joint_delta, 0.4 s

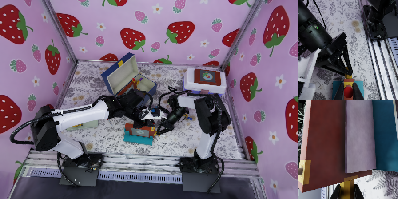R joints 25 104 55 -62 -53 -55, 151 -89 78, -52 64 -57, 70 -7 -72, 18. L joints -55 83 61 -29 28 31, 149 -51 181, -8 -73 -68, -99 11 0, 11. Camera -194 -42 911, 56 1 -83, 4 -100 1

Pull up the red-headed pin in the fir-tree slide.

R477499495470517447482 L499499503499501500489
